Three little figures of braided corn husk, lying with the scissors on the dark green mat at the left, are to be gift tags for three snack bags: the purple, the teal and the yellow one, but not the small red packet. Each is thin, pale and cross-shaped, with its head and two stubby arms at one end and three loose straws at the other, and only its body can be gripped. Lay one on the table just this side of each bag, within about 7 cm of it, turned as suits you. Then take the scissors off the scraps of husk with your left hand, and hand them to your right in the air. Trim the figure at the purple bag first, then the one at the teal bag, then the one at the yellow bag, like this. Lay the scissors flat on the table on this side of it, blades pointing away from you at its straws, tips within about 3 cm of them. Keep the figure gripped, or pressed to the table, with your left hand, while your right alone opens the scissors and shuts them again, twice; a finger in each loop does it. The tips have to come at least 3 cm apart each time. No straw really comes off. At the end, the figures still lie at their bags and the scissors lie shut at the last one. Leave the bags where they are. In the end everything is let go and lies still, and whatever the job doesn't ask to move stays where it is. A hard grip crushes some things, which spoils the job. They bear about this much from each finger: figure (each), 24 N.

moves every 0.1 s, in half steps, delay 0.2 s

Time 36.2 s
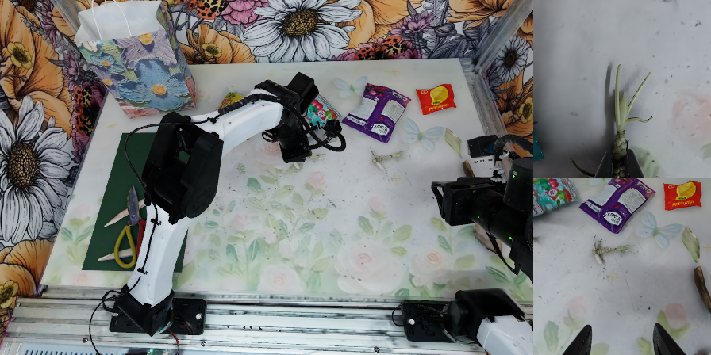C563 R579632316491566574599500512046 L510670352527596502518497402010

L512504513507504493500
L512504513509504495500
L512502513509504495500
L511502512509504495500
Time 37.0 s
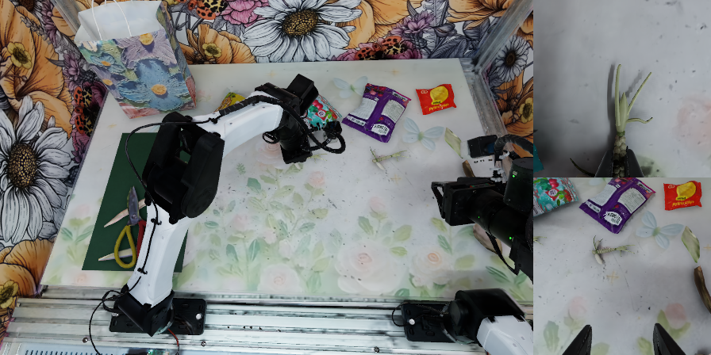C563 R579632316491566574599500512046 L511671353528596503517498401010

L507500507504502496524
L504500504503502497524
L500478500500500500513
L497456500
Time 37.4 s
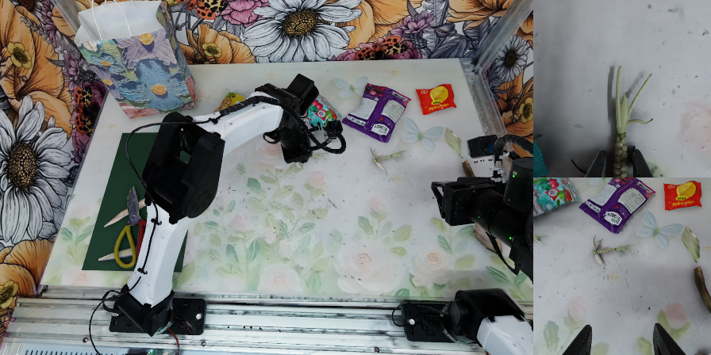C563 R579632316491566574599500512046 L512671353530595505516500401027

L497456500
L499460501
L497470500
L496472498
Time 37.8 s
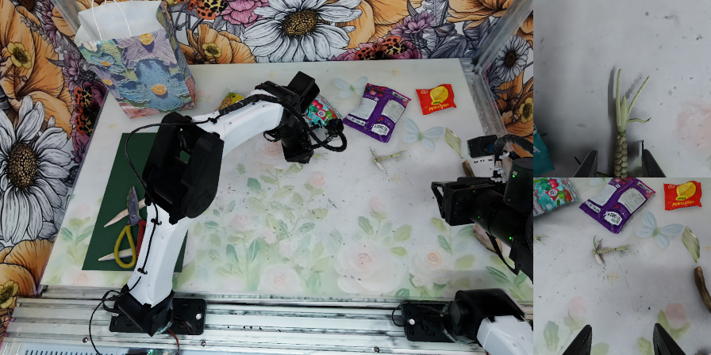C563 R579632316491566574599500512046 L512670354530595504516500401034

L497472500
L497472500
L499474501
L499478501
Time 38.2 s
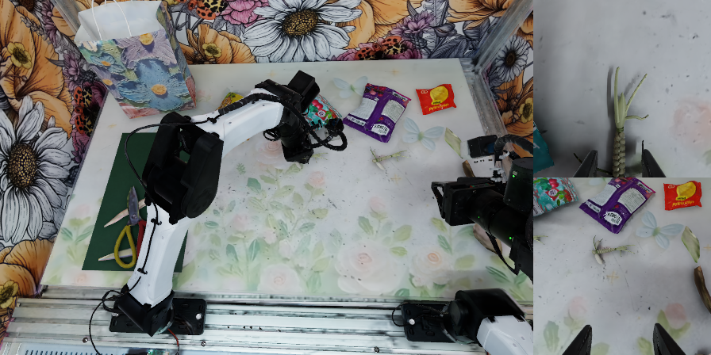C563 R579632316491566574599500512046 L512669353529596503516499401034

L494450503503488503500
L490422504503476506500
L469410502503462509500
L444414496500452511500
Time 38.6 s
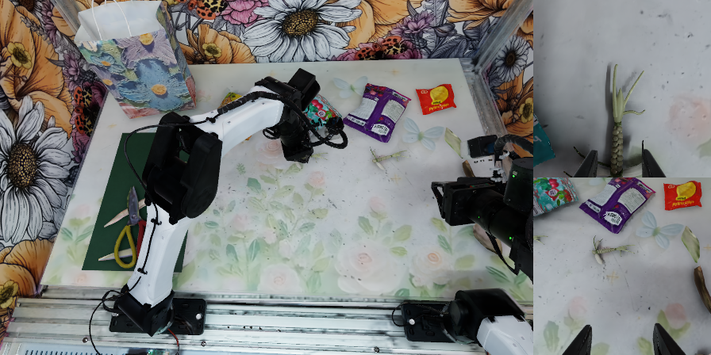C563 R579632316491566574599500512046 L512666353528596503517498402034

L417446488497446514500
L401478484493444515500
L415506490491456514500
L415512495493454513500
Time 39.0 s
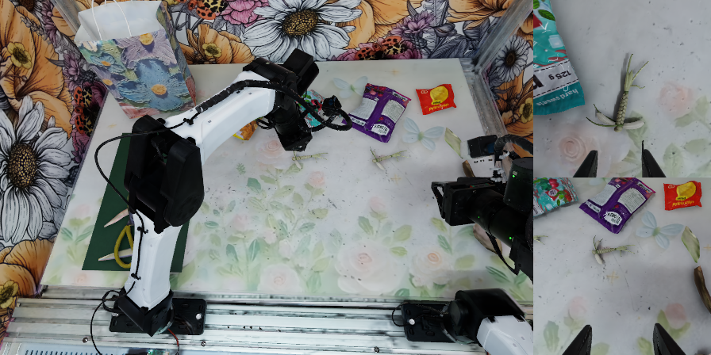C563 R579632316491566574599500512046 L506653352524597510536500407034

L415510495494452511500
L434506494497462508500
L428498500501458507500
L421498498501454507500
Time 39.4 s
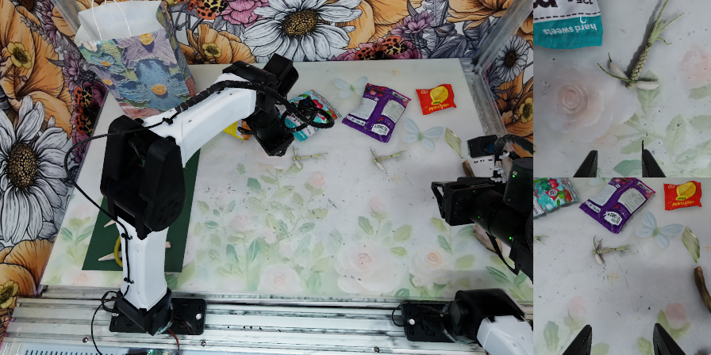C563 R579632316491566574599500512046 L494654349516598508555498416034

L434502497500462506500
L426502501501458504500
L422502500501454504500
L435506496501462504500
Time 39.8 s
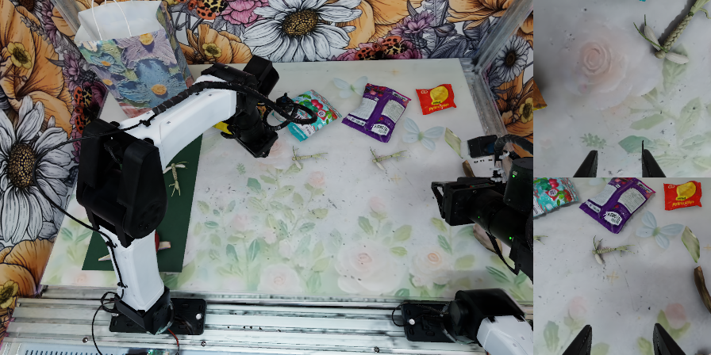C563 R579632316491566574599500512046 L484653348512599509569499428034

L428504500503458503500
L424504498504456502500
L435506498504464502500
L426506498506458503500
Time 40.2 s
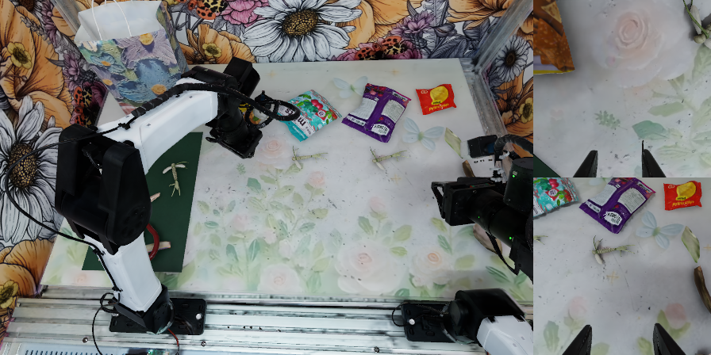C563 R579632316491566574599500512046 L474653346509599510581498442034

L424508501507454502500
L436510497507464502500
L426508501510458502500
L424508501511456500500
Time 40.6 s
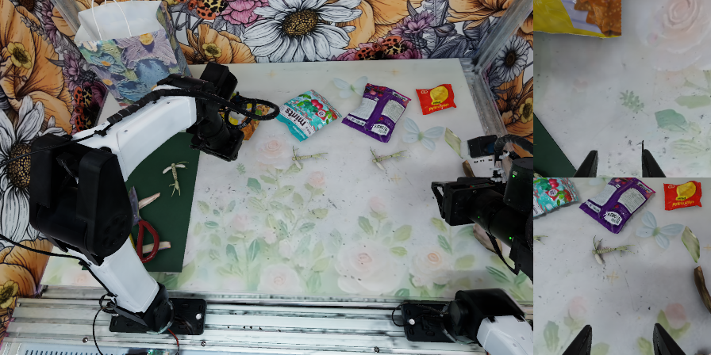C563 R579632316491566574599500512046 L464653345507599512591498458034

L439508500510464502500
L426508501511460503500
L422508502513456502500
L435510498510464502500
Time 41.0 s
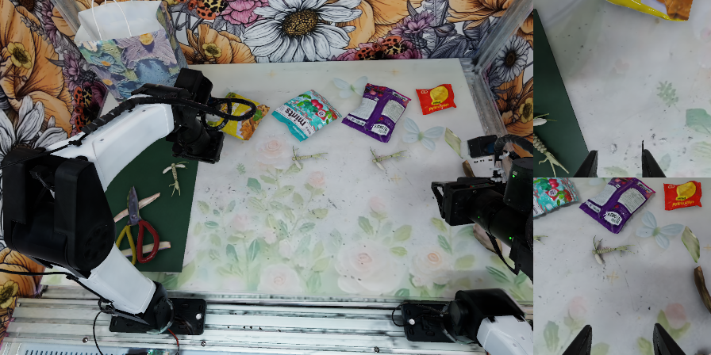C563 R579632316491566574599500512046 L454654344505599516597499476034

L428508500511460503500
L426508501515460505500
L422514497515458505500
L418514498515456505500
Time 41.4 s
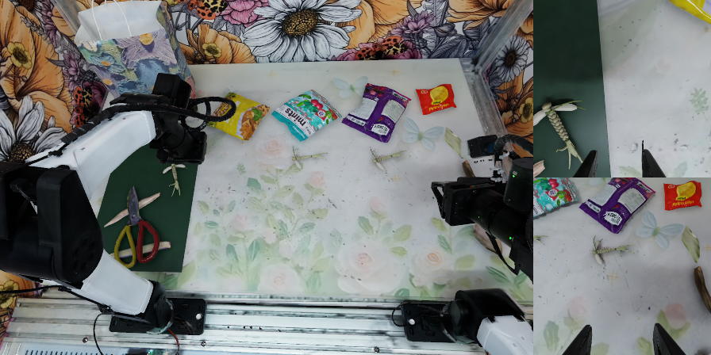C563 R579632316491566574599500512046 L446654343503598520600499492034

L429518504514462506500
L440522504514466506500
L457518505511476506500
L466520505511478506500
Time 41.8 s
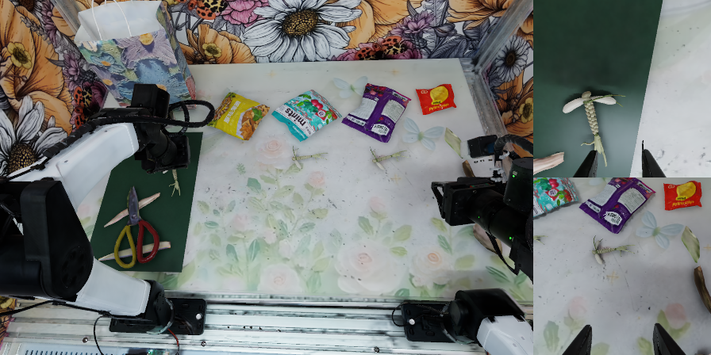C563 R579632316491566574599500512046 L434656341498597526599499513034

L470520506511478506500
L470524504510478507500
L474520502508482506500
L477518505508484506500
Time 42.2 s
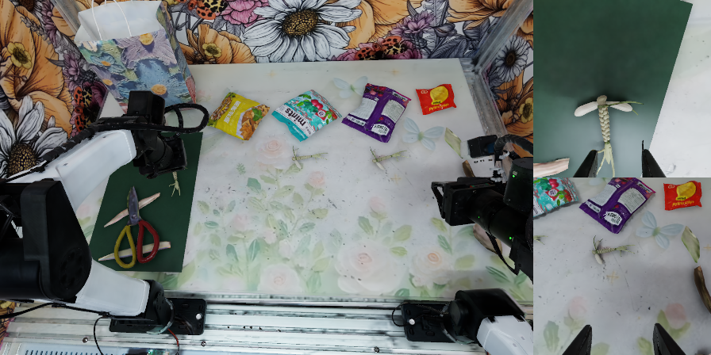C563 R579632316491566574599500512046 L431659341495596528598499521034

L480520505507486504500
L480524502506486506500
L482526501504486504500
L483528500503488506500
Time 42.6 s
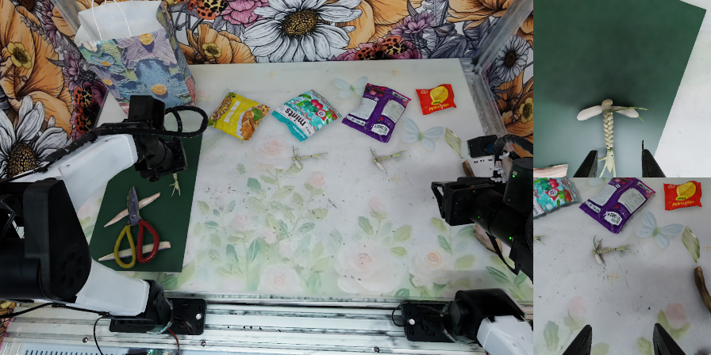C563 R579632316491566574599500512046 L430661342493595530597499525034

L483524500503490506500
L484522498500492506500
L486520497500492506500
L485520495500494506500
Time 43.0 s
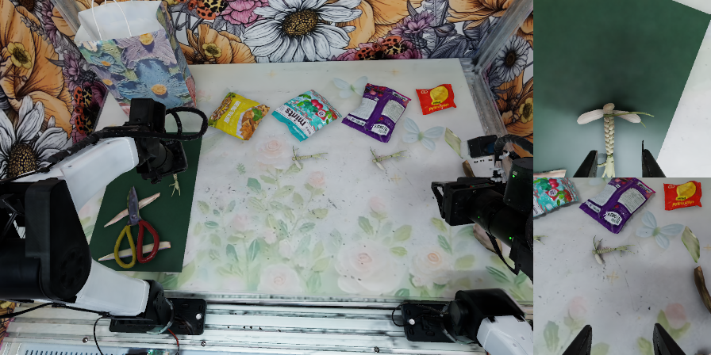C563 R579632316491566574599500512046 L430662342492594532596499528034

L485520495498494504500
L486520494497494506500
L487516495498494504500
L490512498
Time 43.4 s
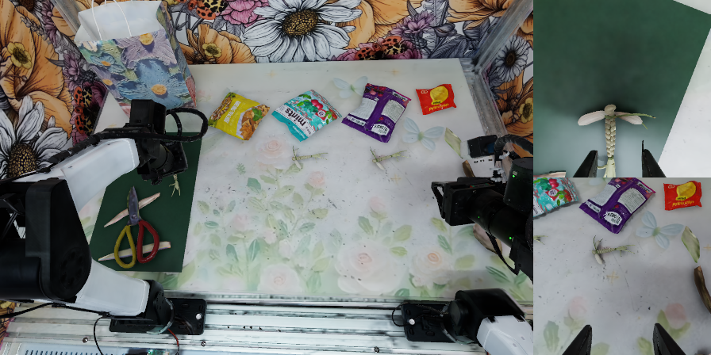C563 R579632316491566574599500512046 L430663342491594532596499529034

L494508497
hold
hold
hold
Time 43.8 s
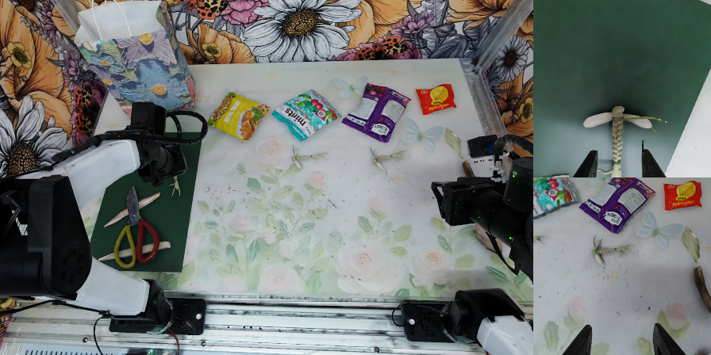C563 R579632316491566574599500512046 L428664341489594532595501531034

hold
L499512501499502499500
L498524504499504499500
L500534503
L503534503
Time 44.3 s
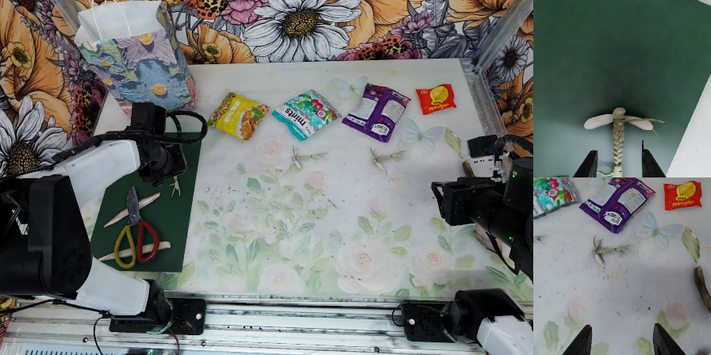C563 R579632316491566574599500512046 L428665342488594532595501532034

L506520506503506500500
L504514510503506500500
L504510510504506499500
L505514509503506500500
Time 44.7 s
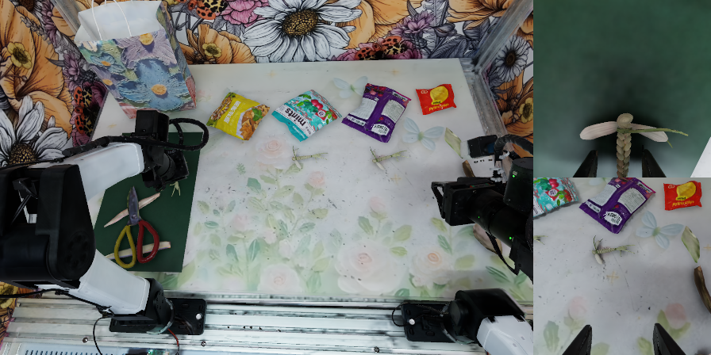C563 R579632316491566574599500512046 L427670341488595530595502532034

L504516504501506499500
L504514502499506499495
L506514497497506500495
L506514497496506498494
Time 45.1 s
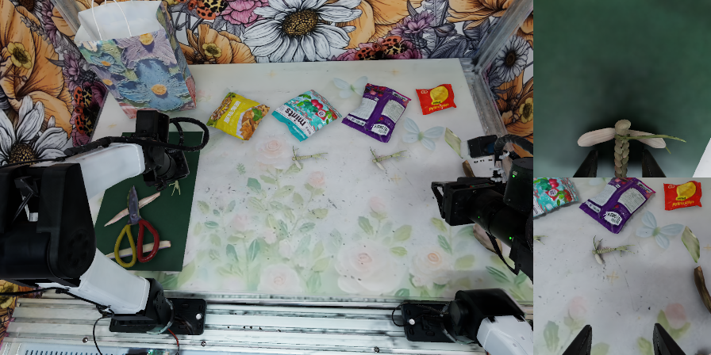C563 R579632316491566574599500512046 L427671342488594533595501532033

L506512494496506498494
L507510493496506498494
L507510493496506498494
L507510490494506497494
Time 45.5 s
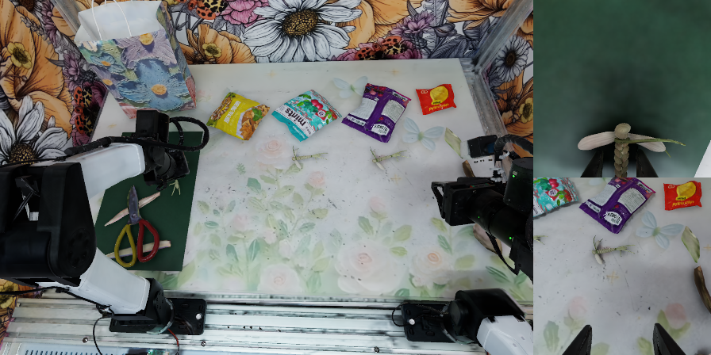C563 R579632316491566574599500512046 L427671343488593533595501532025

L507508490494504497494
L507504490494504497494
L507500490494504497494
L507500490494504497495
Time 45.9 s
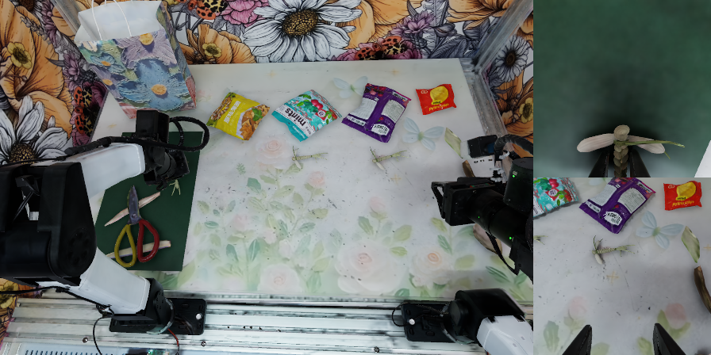C563 R579632316491566574599500512046 L427671344488593534595501531016

L507500490494504497500
L507500490494504497500
L507500490494504497500
L507500490494504497500
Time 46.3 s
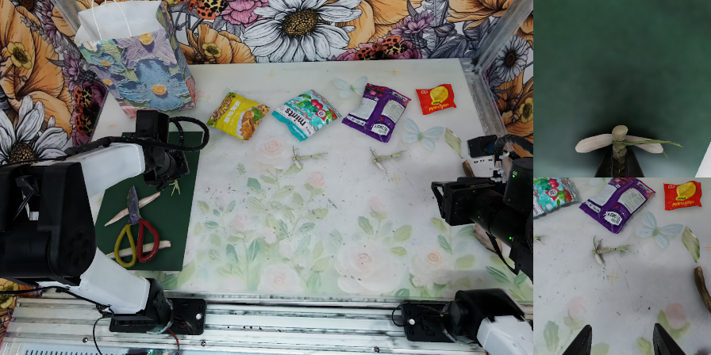C563 R579632316491566574599500512046 L427671343487593534595501531011

L506498492
L504498493
L506498494
L503498497
hold
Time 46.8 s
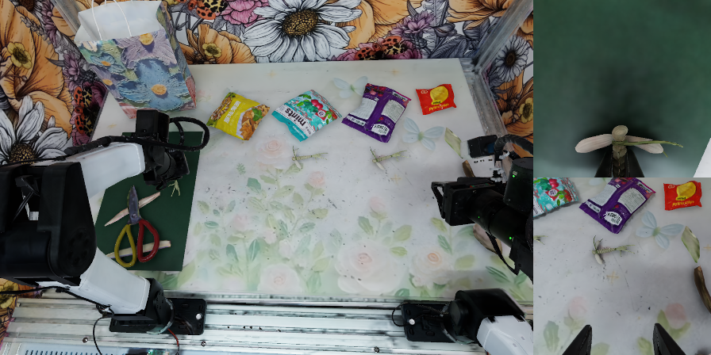C563 R579632316491566574599500512046 L427671343488594533595502530011

hold
hold
hold
L501476501500504500500
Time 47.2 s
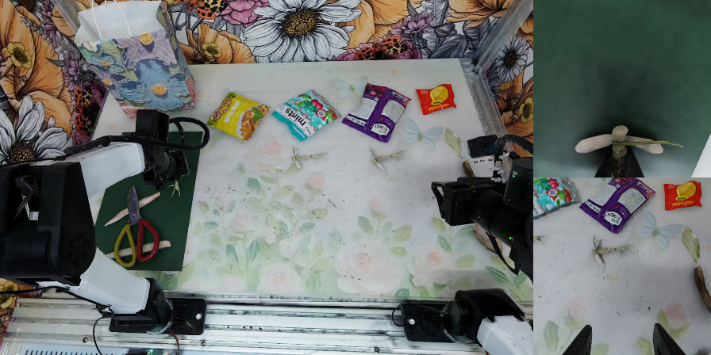C563 R579632316491566574599500512046 L427671342489594532596501530011

L501454501500506500500
L501438504503522500500
L500424514510536502500
L505422523513548502500
L512426524510554502500
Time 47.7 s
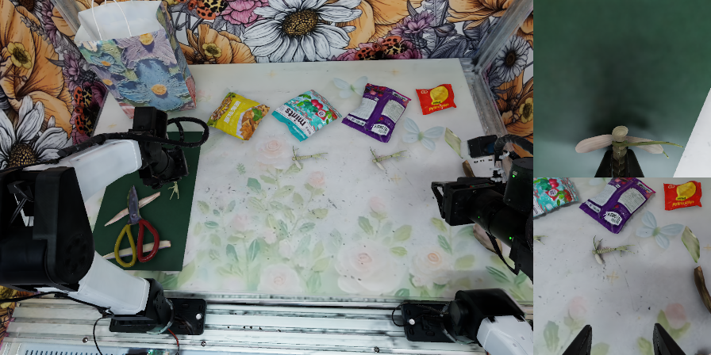C563 R579632316491566574599500512046 L429667340493596527597501523011

L528438529508558503500
L537446531508558503500
L547460529510558502500
L556472532510558502500
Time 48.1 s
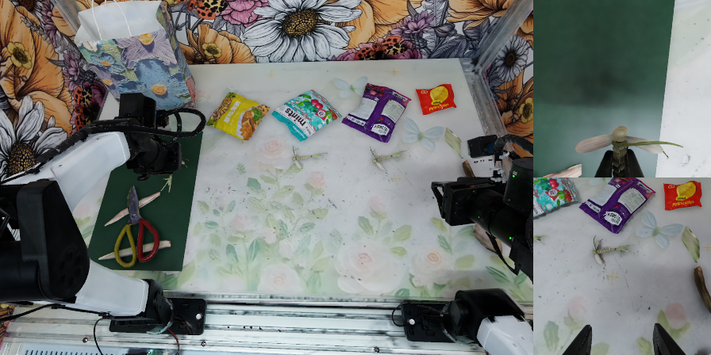C563 R579632316491566574599500512046 L430658341501596529600500499011

L560484534508560500500
L560492537508558500500
L559496538508558500500
L560496537508558500500
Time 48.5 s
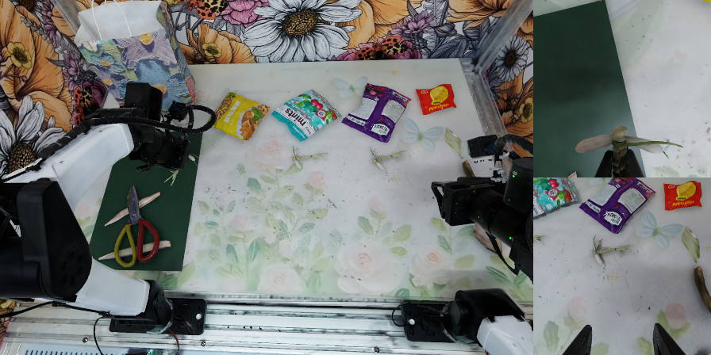C563 R579632316491566574599500512046 L438655343510596527595499470011

L561494538510558502500
L561496538511558500500
L561496535510558499500
L561498535509558497500
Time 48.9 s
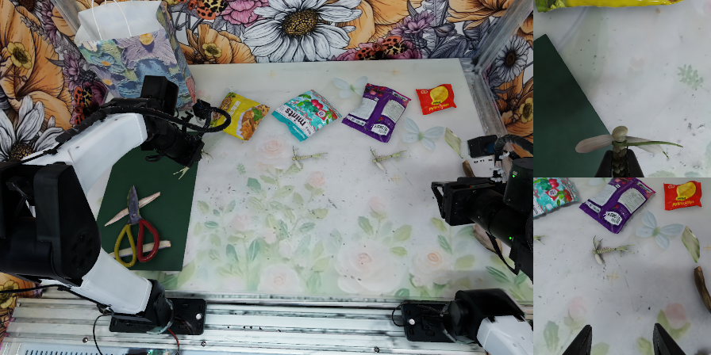C563 R579632316491566574599500512046 L446655346517596522583498444011

L561498535509558497500
L563498534509558497500
L563500531507560499500
L564502530507560499500
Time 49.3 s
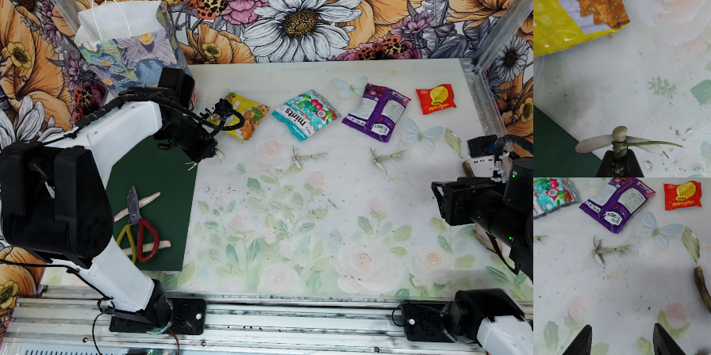C563 R579632316491566574599500512046 L455656349523596517564498423011

L563510528507558499500
L559516524507558499500
L549526520506554497500
L542530521506550497500
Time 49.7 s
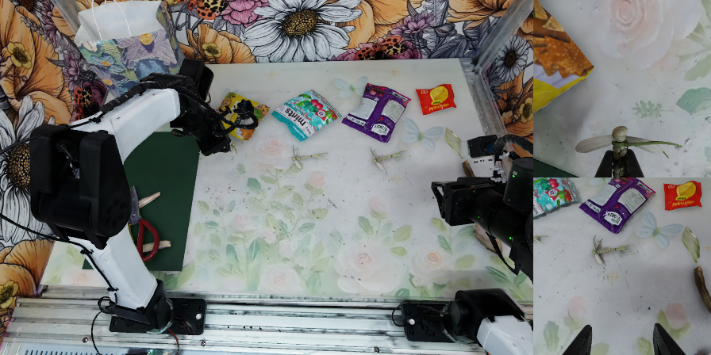C563 R579632316491566574599500512046 L464657353527596510539498408011

L532532519506546497500
L528532518507542496500
L522532515507534496500
L518530513507526496500
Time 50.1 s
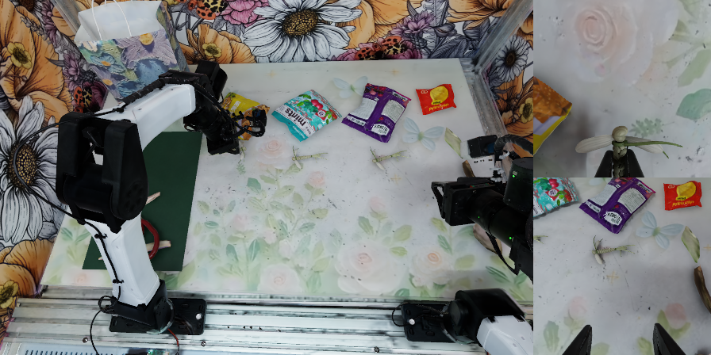C563 R579632316491566574599500512046 L468661354528596503519497402011

L517522517507518496500
L515520519507512496500
L517520520509506495500
L515522522509504495500
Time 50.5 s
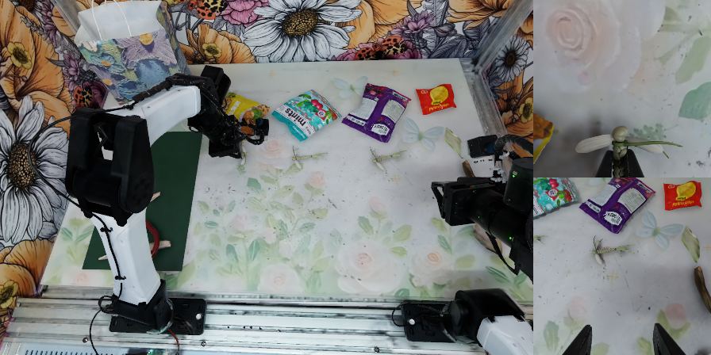C563 R579632316491566574599500512046 L469666354528596498504497400011

L517524520509502495500
L514530514506502497500
L512534510
L512528510
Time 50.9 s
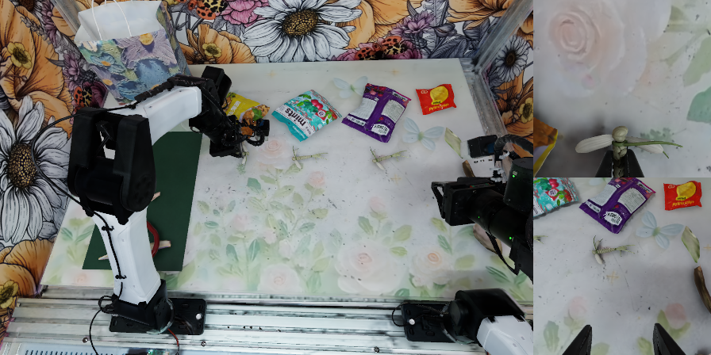C563 R579632316491566574599500512046 L470667355529596499503499400011

L510522510
L510518510
L510516510
L510516510
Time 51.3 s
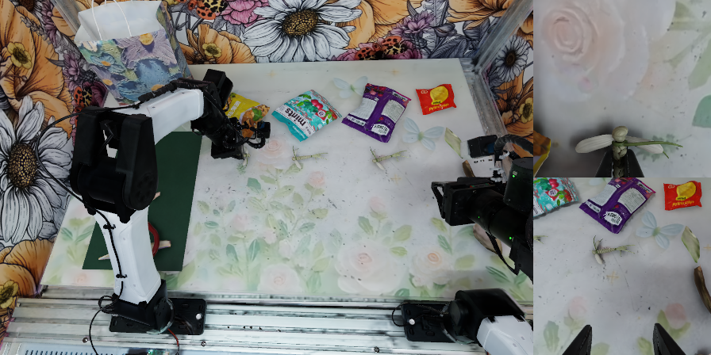C563 R579632316491566574599500512046 L470669355529596499502498400011

L510516510
L507514507
L507510504
L504502504
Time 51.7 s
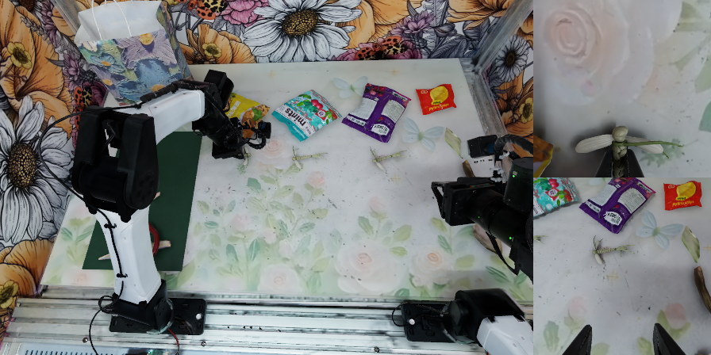C563 R579632316491566574599500512046 L471670356529596500502500400011

L503500503
hold
hold
hold
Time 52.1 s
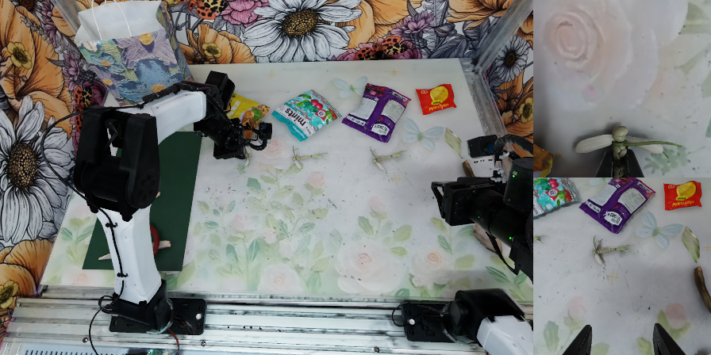C563 R579632316491566574599500512046 L471671356530595501502500400011

hold
L499500499499500499524
L499498499499500499524
L499486499500500500513
L499472499
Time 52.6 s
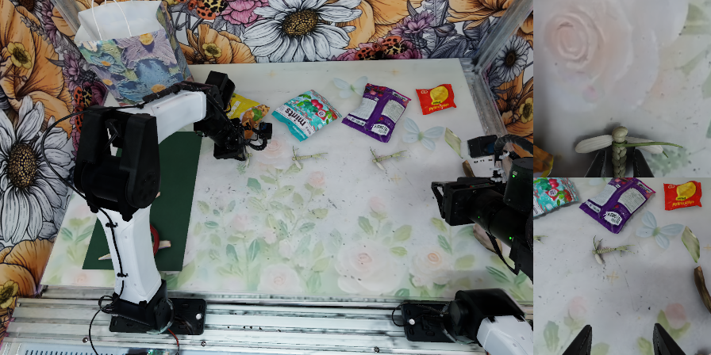C563 R579632316491566574599500512046 L471671356530595501502500400027

L497446500500490503500
L497420503501480504500
L491398503503466509500
L483386497505456511500
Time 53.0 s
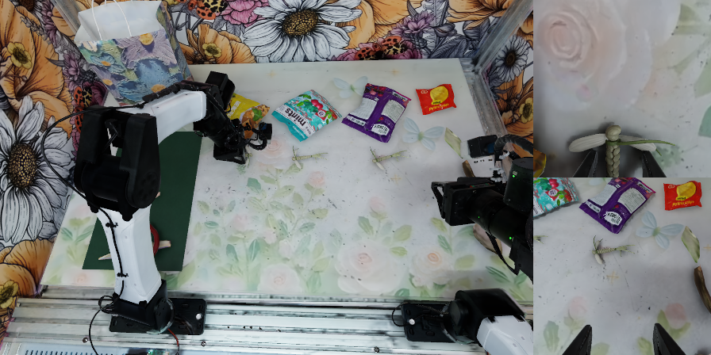C563 R579632316491566574599500512046 L471671355530595499502498400034

L464392485505448514522
L447408476502444517522
L433436464501442518512
L423462454497442520500
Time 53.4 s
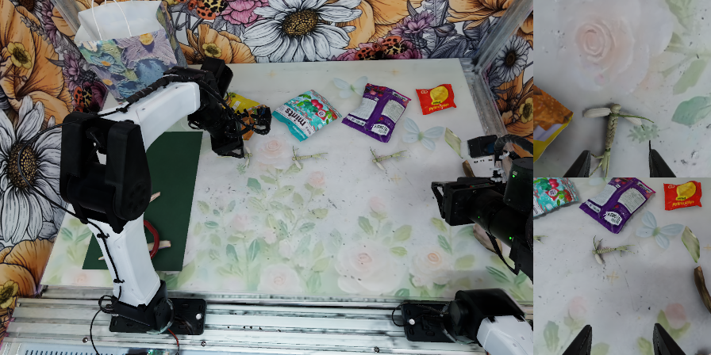C563 R579632316491566574599500512046 L471659354528596503518498402044

L415476451494440520500
L412476457497438520500
L415476460500440520500
L416476458501440518500
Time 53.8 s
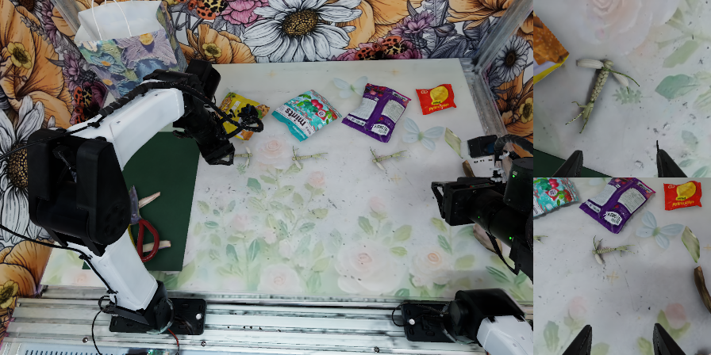C563 R579632316491566574599500512046 L462654346519598505545496411056

L416476458500442517500
L416478458498442518500
L416478458497442517500
L418480454495442515500
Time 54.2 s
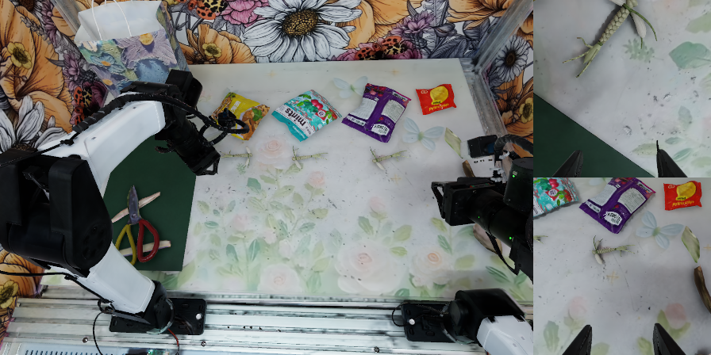C563 R579632316491566574599500512046 L453653339513599505565496424056

L416480450495442515500
L418480449494442517500
L419482447493444515500
L419482447491444514500
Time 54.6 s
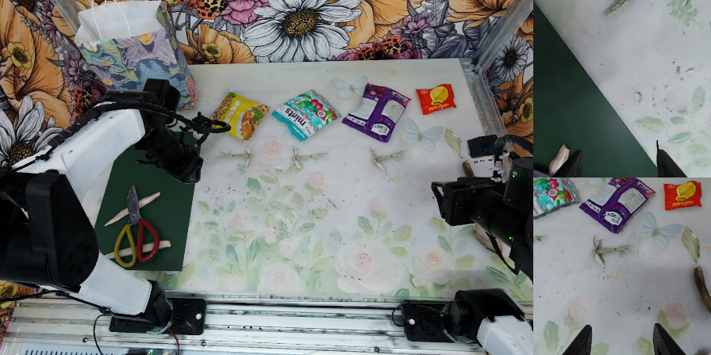C563 R579632316491566574599500512046 L441652331506600503585496448056

L419484444491444514500
L421484443490444512500
L424484443490446512500
L424484443488448511500
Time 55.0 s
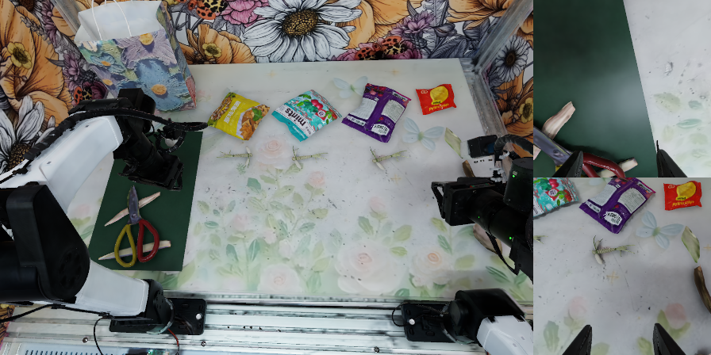C563 R579632316491566574599500512046 L431652324504600498596495474056

L429484443488452511500
L433484445488454511500
L443486449488460511500
L449486452490466510500
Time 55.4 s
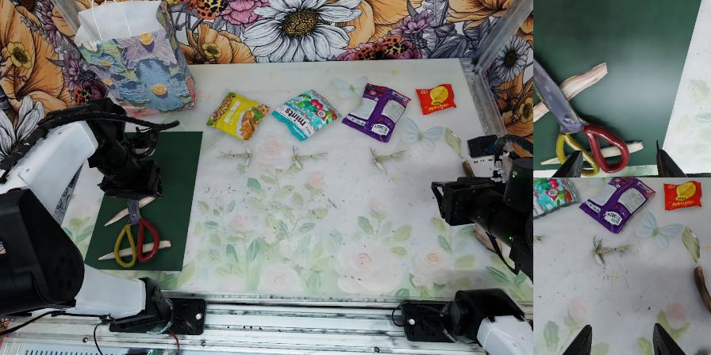C563 R579632316491566574599500512046 L421651317505600493600495500056

L463488461493476510500
L467490465493480510500
L470490468494482508500
L468490470494482508500
